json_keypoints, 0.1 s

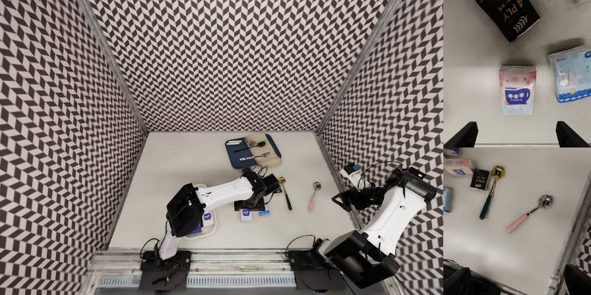R 183 -395 233, 44 20 -88, 38 -92 -2, 89. L 192 -40 92, 9 0 -100, -1 -100 0, 74. Camera -113 69 885, 63 0 -77, 0 -100 -1
{"right": {"points": [130.5, -418.6, 337.8, 162.5, -344.3, 233.8, 204.0, -444.9, 231.7]}, "left": {"points": [181.4, -40.3, 211.8, 191.6, -87.2, 92.2, 192.7, 6.8, 92.3]}}

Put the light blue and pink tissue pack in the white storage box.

{"right": {"points": [130.5, -418.7, 337.8, 162.5, -344.3, 233.9, 204.2, -444.8, 231.7]}, "left": {"points": [181.4, -40.5, 209.4, 191.6, -88.0, 89.9, 192.7, 6.3, 89.8]}}
